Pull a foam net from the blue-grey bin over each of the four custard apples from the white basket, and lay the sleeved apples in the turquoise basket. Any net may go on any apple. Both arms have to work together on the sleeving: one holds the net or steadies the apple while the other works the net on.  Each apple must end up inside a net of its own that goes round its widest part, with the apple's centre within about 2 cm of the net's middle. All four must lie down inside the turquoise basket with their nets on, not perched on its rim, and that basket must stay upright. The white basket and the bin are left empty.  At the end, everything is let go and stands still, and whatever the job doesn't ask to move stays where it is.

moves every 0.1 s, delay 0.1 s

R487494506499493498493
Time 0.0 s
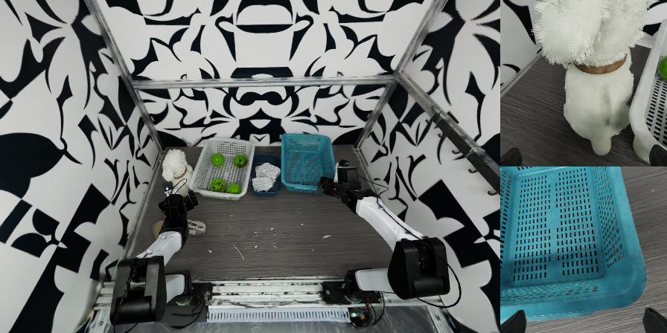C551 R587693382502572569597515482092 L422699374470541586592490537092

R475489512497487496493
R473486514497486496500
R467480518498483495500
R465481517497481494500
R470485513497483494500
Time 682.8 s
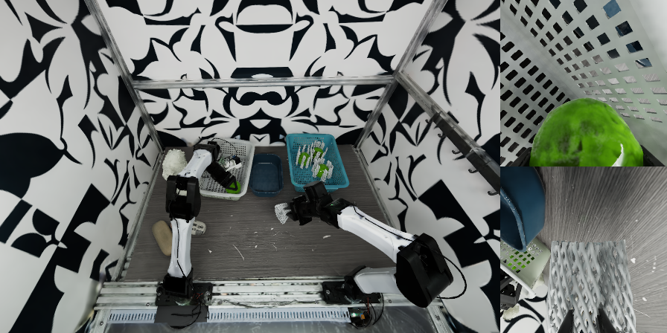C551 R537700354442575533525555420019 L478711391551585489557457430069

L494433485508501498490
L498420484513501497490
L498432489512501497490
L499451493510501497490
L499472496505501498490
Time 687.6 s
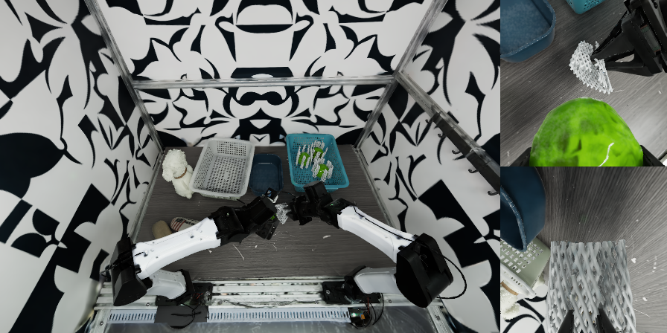C551 R537700354442575533525555420019 L516678334540577550581496442069

L504496501508490499490
L503496503507491499490
L504496503507492499490
L505496502507492499490
L505495501507493500490
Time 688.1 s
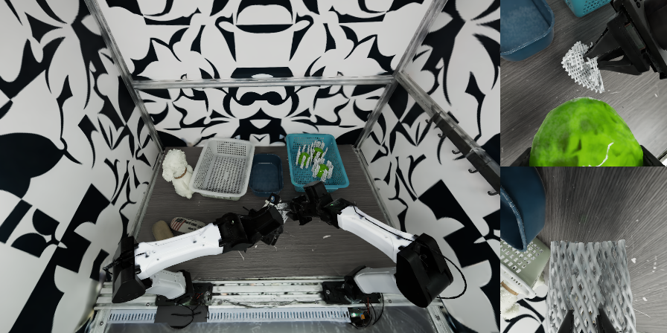C551 R537700354442575533525555420019 L518679331537576554584498445069

L504494503507493499490
L501493506506494499490
L500492508506494499490
L500493508506495499490
L500493508506495499490
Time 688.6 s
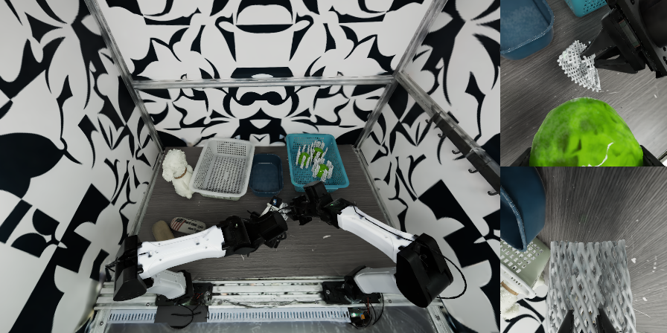C551 R537700354442575533525555420019 L519679331536575556585499447069

L500493507505495499490
L501494506505496499490
L502495505504497499490
L501496503503498499490
L501497502
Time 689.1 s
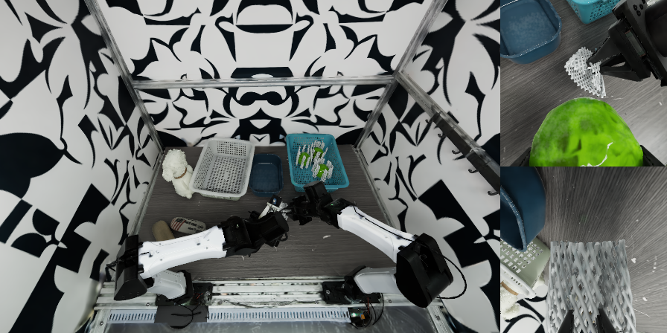C551 R537700354442575533525555420019 L519677332534572560587501450069

L501498501
hold
hold
hold
hold
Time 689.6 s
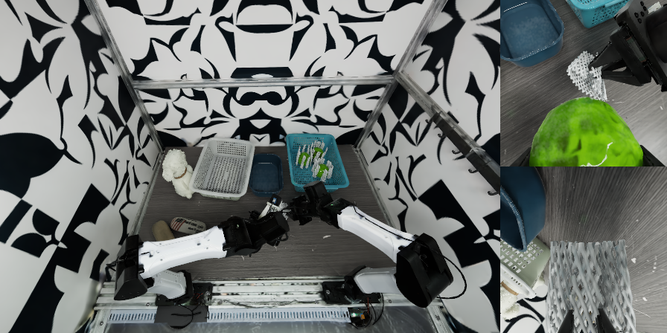C551 R537700354442575533525555420019 L519677333535571561587500451069

L501509505499502493490
L502519512498503485490
L502528515498504479490
L502527517498505477490
L509511511500506479490
L514503509500506479490
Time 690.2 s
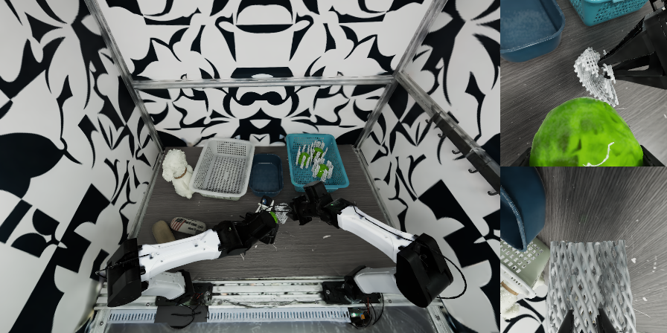C551 R537700354442575533525555420019 L517689338545567559586485452069

L515500508500505479490
L510505509498504481490
L506504505498503485490
L508502504495500486490
L509502502493497486490
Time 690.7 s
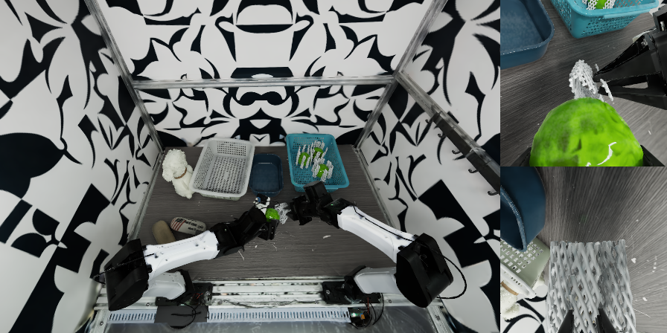C551 R537700354442575533525555420019 L520690342557558559582469452069

L508506503491495487490
L506510504489493488490
L504512504488493488490
L504511504487492488490
L503509502490495491490
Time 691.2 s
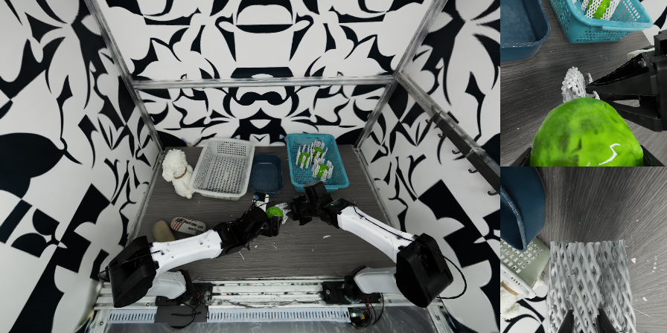C551 R537700354442575533525555420019 L523691344559556558580451465069

L501508501493497494490
L500505500496500496490
L499503500498501497490
L499504500
L499505499
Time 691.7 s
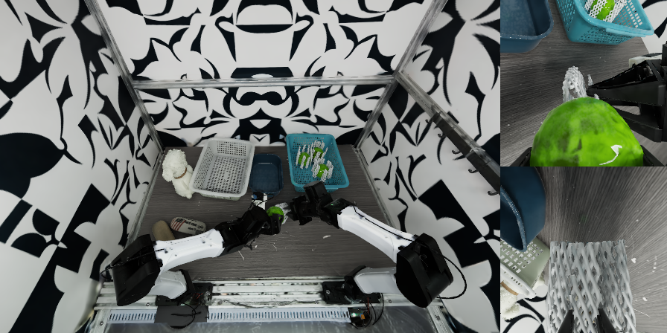C551 R537700354442575533525555420019 L524691344560555558579447469069

L498506498
L498506498
L499504498
hold
hold
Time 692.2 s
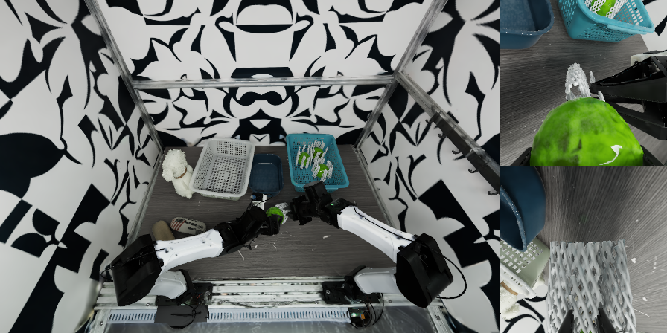C551 R537700354442575533525555420019 L524693344561556556578446469069

R499500499 L500499500512510512490
R498499498 L499500500525521524490
R498498498 L499500500535530534490
R499498498 L500500500540535539490
R499498499 L500500500543537542490
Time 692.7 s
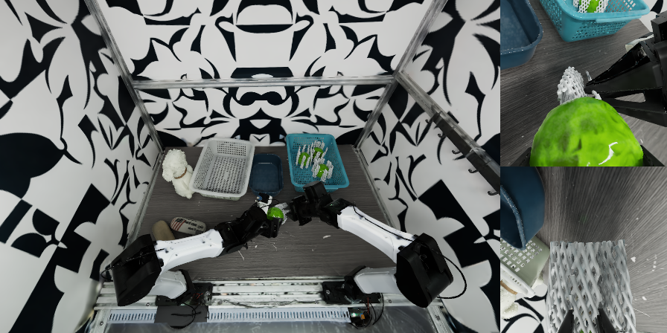C551 R536700353442575533526555420019 L524693344561556557575483436069

R499498499 L499499500545538543490
R499498498 L499500500545539544490
R500497499 L500500500546539544490
R500497499 L500499500546539544490
R499497499 L499499500546539544490
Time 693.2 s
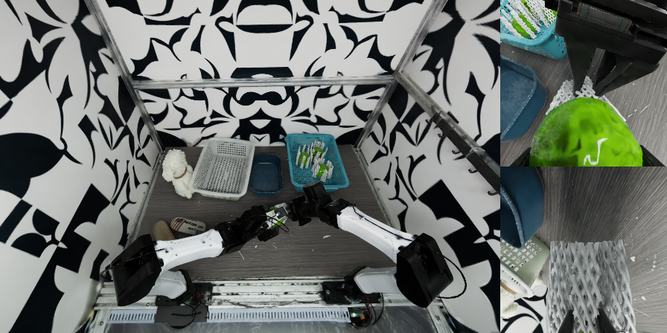C551 R536700353442575533526555420019 L524692344560556557536545418069

R500496499 L500499500546539544490
R500496499 L500499500546539544490
R501495499 L500499500546539544490
R501495498 L500499500546539544490
R501495498 L500499500521518520490
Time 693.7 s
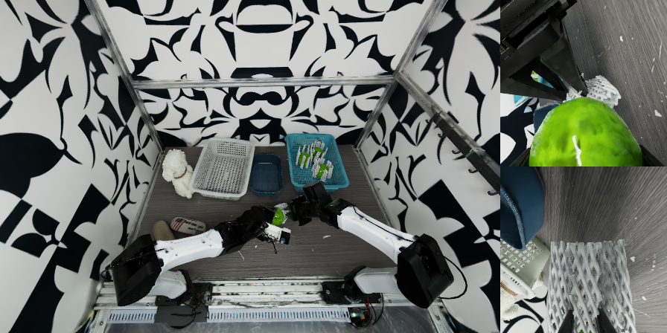C551 R537699353444575534525555420019 L524692344560555558464583457069

R500496497 L500499500497496497490
R499496497 L500499500477479478490
R499496497 L500499500466469468490
R498496497 L500499500460464462490
R498495498 L500499500457462459490
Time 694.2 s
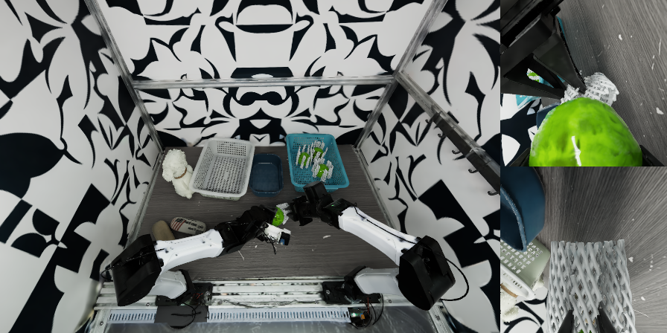C551 R537699353444576534525554420019 L524692344560556558491576436069

R498495498 L500499500456461458490
R498495498 L500499500455460458490
R498495499 L500499500455460457490
R498495499 L500499500454460457490
R498495498 L500499500455460457490
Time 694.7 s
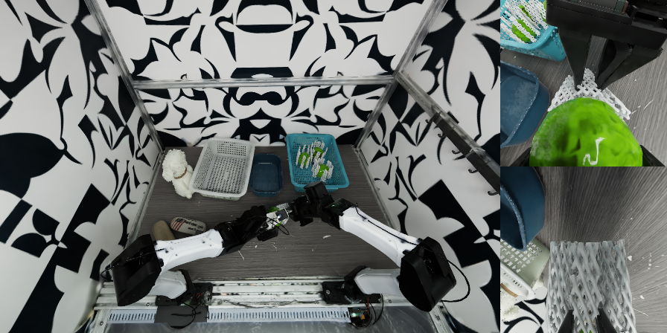C551 R538698353445576534525555420019 L523693344560556557559518421069

R498496497499498503500 L500499500455460457490
R498496497499498503500 L500498500455460457490
R497497496499498503500 L500498500455460456490
R497497496499498502500 L501498500455460456490
R497497496499498502500 L501498500455460456490
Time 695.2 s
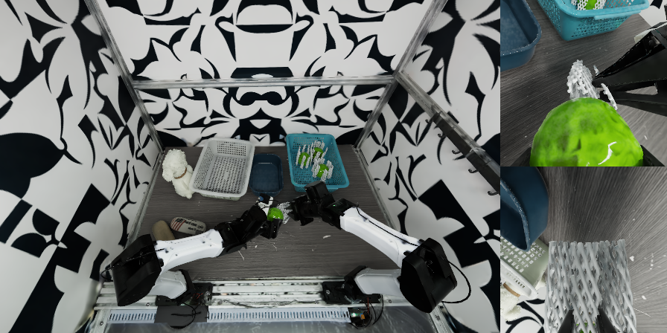C551 R538698353445575535524555420019 L523693343561557556579455459069

R496497495499498502500 L501497501455460456490
R496496495499498502500 L500497501456460457490
R496496495499498502500 L500497501456460457490
R496496496499498502500 L500497502456459457490
R496496497499498502500 L500498502468470469490
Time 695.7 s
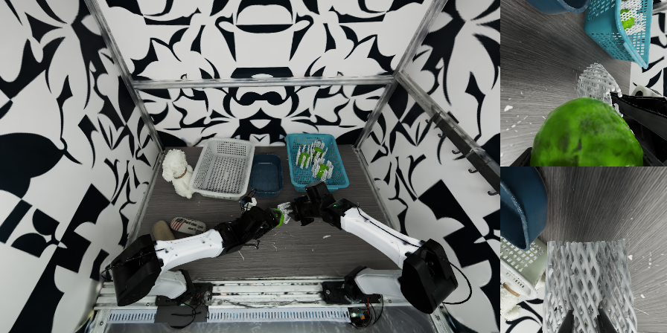C551 R538698352445576535524554420019 L524693343562556555548417529069

R496496498500498502500 L499498502480481481490
R496496499501498502500 L499498502490489490490
R495495500501498503500 L499498502495494495490
R495495500501498503500 L499499501498496498490
R496495500501498502500 L499499501499497499490
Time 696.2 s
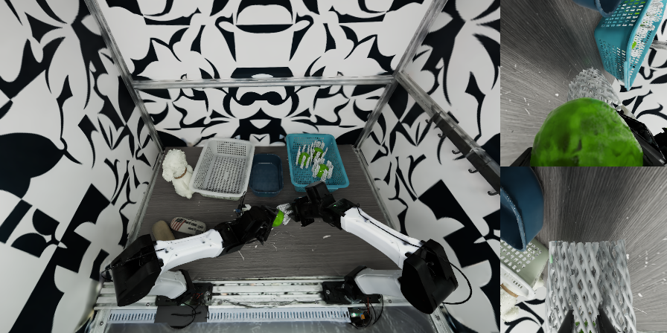C551 R539698352445576534525553419019 L524693343563555556528418549069

R496495500501498502500 L499499501
R496495500501498502500
R496497499
R496497499
R497497499
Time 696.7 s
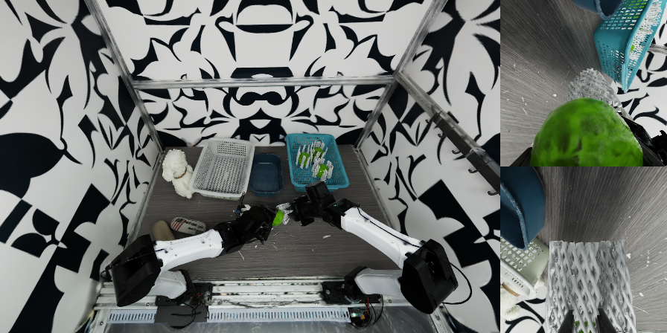C551 R538697352445576534524554419019 L524692343562554557526418550069

R497497499
R497498499
R497498499
R497498499
R497498499
R497498499
R497498499
R498498499
R498499499
R498499499
R498499499
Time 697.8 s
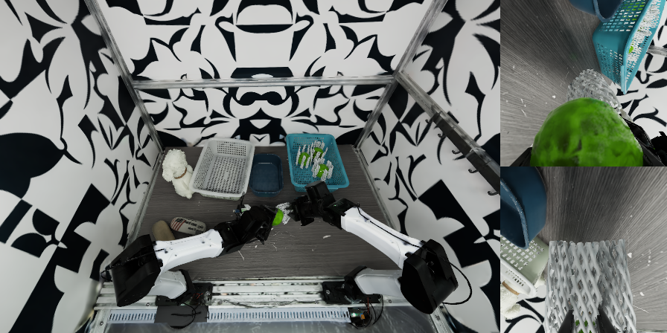C551 R538697352444575534525554420019 L524692344561554557526418550069

R498499499
R498499499
R498499499
R498499499
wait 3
R501501501500500501490
R503503504
R502506505 L500502500
R501509506 L500503499
R501511505 L500504499
R499513504 L501505498
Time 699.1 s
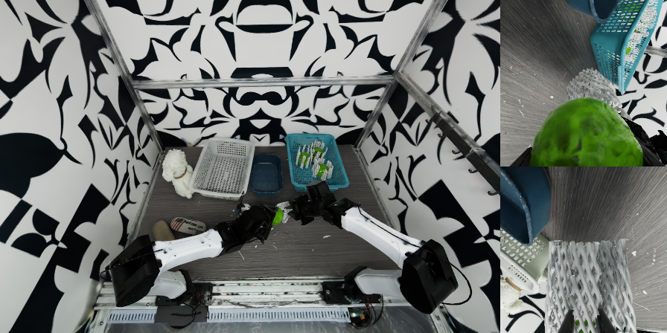C551 R537696353441574534525556421019 L523691344561554559525417549069

R498515504 L501505498
R497517504498501498490 L502505497
R498518503498502498490 L502505496499503501490
R498517501498502497490 L504505496498503500490
R499516500498502497490 L504504496499504500490
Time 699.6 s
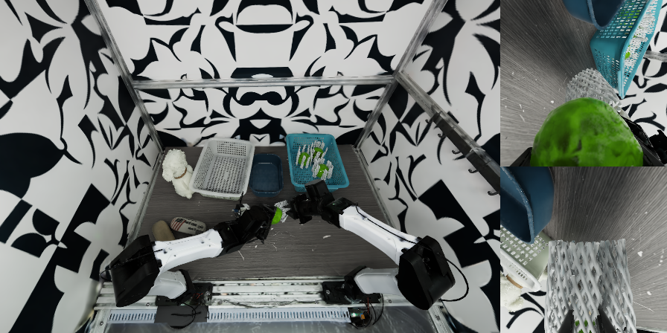C551 R536697354440573534525557421019 L522691345559554560526417549069

R499516500498503496490 L504504496499504500490
R499515500498503497490 L505503496499504499490
R500515500498503497490 L505503496499504499490
R500514501499503497490 L505502496499504499490
R500514501499502497490 L506502496499504499490
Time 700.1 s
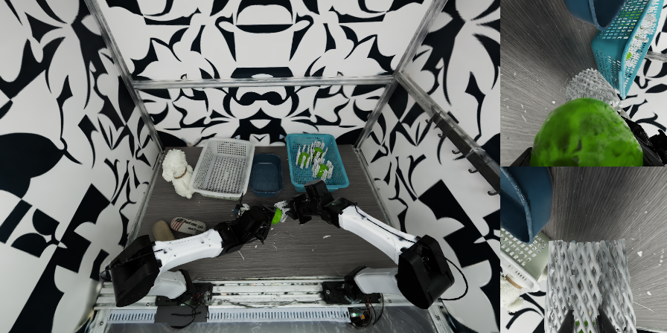C551 R536697354440573533524556421019 L522692345559555560527417549068

R500514501499502497490 L505502496499504499490
R500514500499502497490 L505502496499504499490
R500514501499502497490 L505502496499504499490
R500514501499502497490 L505502496499504499490
R500514501499502497490 L505502496499504499490
R500514501499502496490 L505502496499504499490
R500514501499502497490 L505502496499504499490
R500514501499503497490 L506502496499504499490
R500513500499503497490 L506502496511514511490
R499513499499503497490 L506502496523525523490
R499512499499502497490 L505502496533534533490
R499512498499502496490 L506501496538539538490
R499511498499502497490 L507501496540542540490
R499511498499502497490 L507501496541543541490
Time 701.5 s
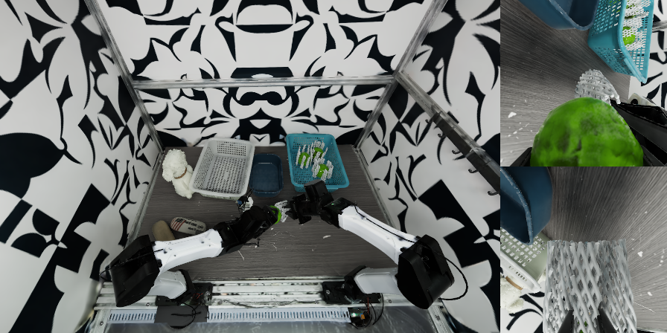C551 R536697354441573534524556421019 L521692345557556560566425508068

R499510498499502497490 L508500495542544541490
R499510498499502497490 L509500494542545542490
R499509498499502497490 L509500495543545542490
R499508498499502498490 L509500495543545542490
R499507498 L509500495543545542490
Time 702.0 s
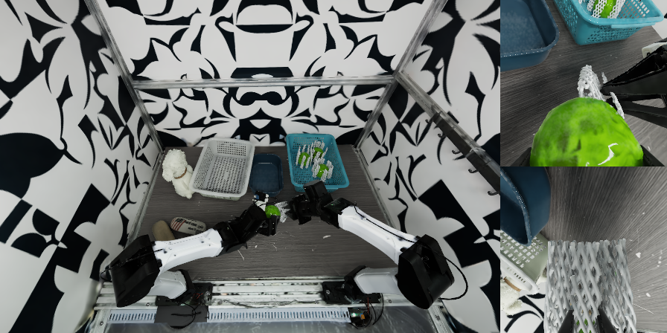C551 R536698354441574534525556421019 L521693346556557560581478446068

R499507498 L509499495543545542490
R499507498 L508500495543544542490
R499506498 L506501496543543543490
R500506498 L504503497543542543490
R500506498499502498490 L502505498544541544490
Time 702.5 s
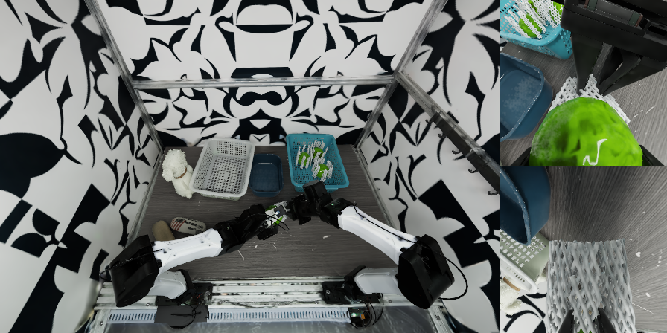C551 R535698353441574533525556421019 L523691344559555558530552420068

R501506498498502498490 L501505499544540544490
R501506498498502498490 L500505500545539544490
R502505498498503498490 L499506501545538544490
R502505498498503498490 L497506503545537544490
R503506498498504498490 L495507504533525533490
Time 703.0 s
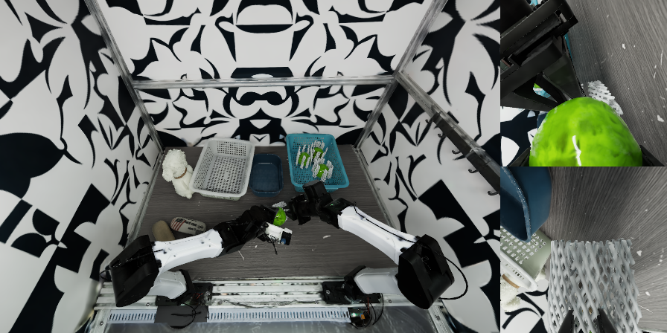C551 R535697353440573533526557422019 L525690343563553557469584455068

R503506498498504498490 L494508504521514522490
R503506498498504497490 L493509504510506513490
R504507498498504497490 L493510504505501509490
R504507498497504497490 L493510504502499506490
R504507498497504497490 L493510505501498505490
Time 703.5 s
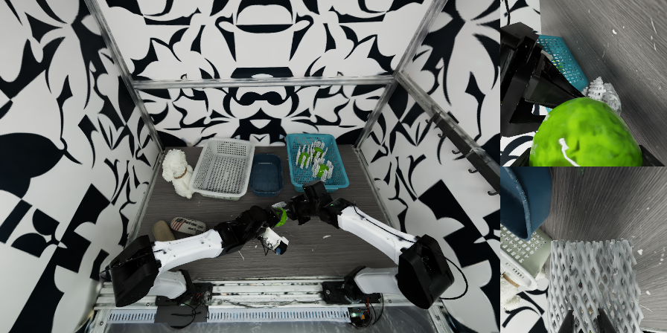C551 R534697353440573533526557422019 L526689342563553557451584477068

R504507498497504497490 L493510504500497505490
R505507499498504497490 L493510504500497504490
R505507499498504497490 L492510504499496504490
R505507499497504497490 L492510505499496504490
R505507499497504497490 L492510505499496504490
R505507499498504497490 L492510504499496504490
R505506499498504497490 L492510505499496504490
R505506499498504497490 L492508503499496504490
R505506499498504497490 L493506502499496504490
R505506499498504497490 L492502499499496504490
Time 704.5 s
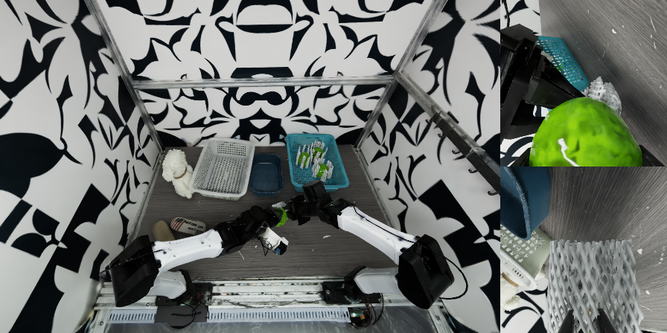C551 R534697353440573533527557422019 L526689342563553556450584478068

R505506499498504497490 L491499497499496503490
R506506500498505497490 L487496494499496503490
R508506502498505497490 L484493493499496502490
R510507503499505497490 L479492490499496501490
R511509505499505495490 L478491489499496501490
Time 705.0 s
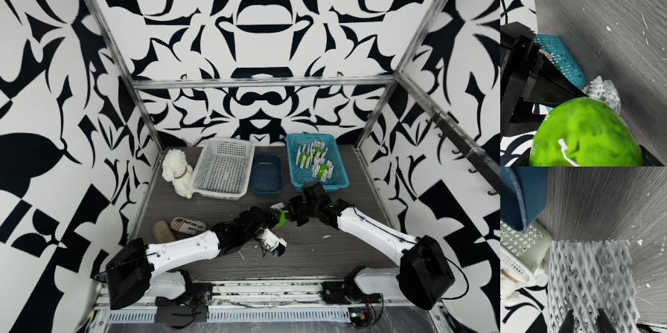C551 R532696351437571530525556421019 L522687341561555558448582477068

R513511508500505494490 L480492488
R514513509501506493490 L482495488
R514513509501505493490 L484498489
R512513507500504493490 L485499490
R510512505500504494490 L487497491
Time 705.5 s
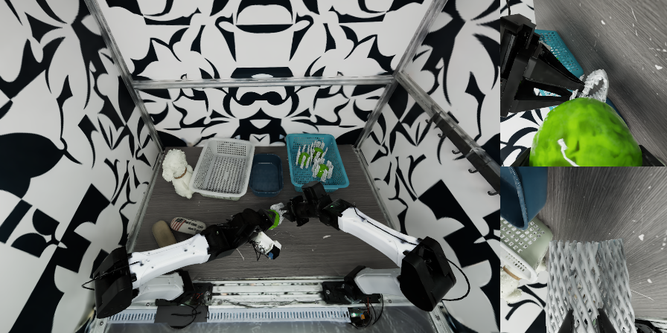C551 R533697351439573532525555420019 L517684337559556558446581476068

R508510503500502495490 L488496492
R505505502500501497490 L489496492499498498490
R503504500 L489497492499498498490
R501503499 L491498494499498498490
L494499496499498498490
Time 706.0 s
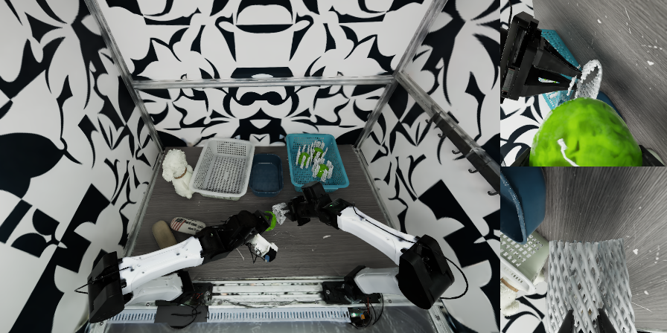C551 R535698352442575533525555420019 L514683335559556558446581477068

L496500497499498497490
L496500497499498497490
L497499497499498497490
L497497498500498497490
L498497499500499497490
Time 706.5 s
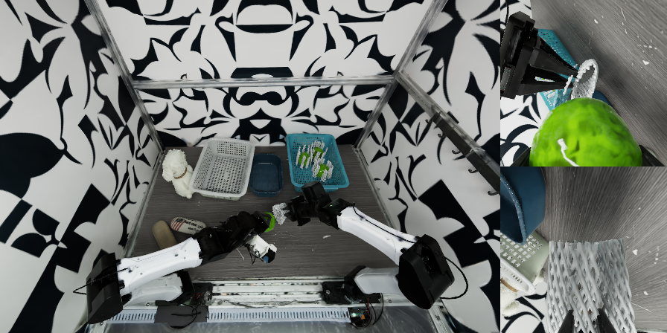C551 R535698352442575533525555420019 L513683334559556559447581476068

L498498500
hold
hold
L501498501
L501498501
